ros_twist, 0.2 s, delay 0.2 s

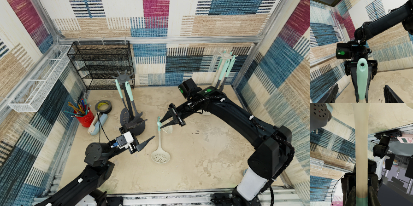R 265 22 262, -29 84 -46, -82 -47 -34, 15. L 212 82 316, 34 -89 31, -82 -44 -37, 64. Camera -47 57 795, 63 -1 -78, -3 -100 -1

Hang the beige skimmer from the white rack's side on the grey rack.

right_twist: {linear: {x: 0.003, y: -0.002, z: -0.006}, angular: {x: -0.04, y: 0.01, z: -0.02}}
right_gripper: {position: 0.000}
left_twist: {linear: {x: 0.000, y: 0.000, z: 0.000}, angular: {x: 0.00, y: 0.00, z: 0.00}}
left_gripper: {position: 0.064}
